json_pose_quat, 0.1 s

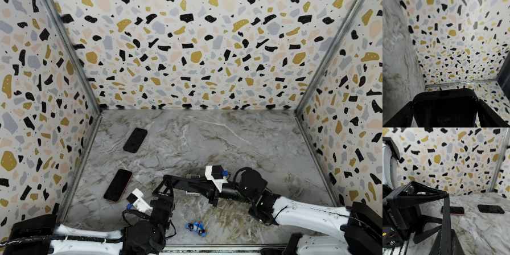R 175 48 249, 21 98 -2, 98 -21 0, 9. L 181 126 226, 98 -20 7, -7 -2 100, 75. Camera -138 62 889, 65 -1 -76, 0 -100 1
{"right": {"position": [0.175, 0.048, 0.249], "rotation": [0.439, -0.554, -0.449, -0.546], "gripper": 0.009}, "left": {"position": [0.181, 0.126, 0.226], "rotation": [0.558, 0.536, 0.422, 0.473], "gripper": 0.075}}

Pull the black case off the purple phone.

{"right": {"position": [0.173, 0.050, 0.251], "rotation": [0.431, -0.559, -0.443, -0.552], "gripper": 0.000}, "left": {"position": [0.180, 0.129, 0.228], "rotation": [0.566, 0.539, 0.418, 0.463], "gripper": 0.064}}
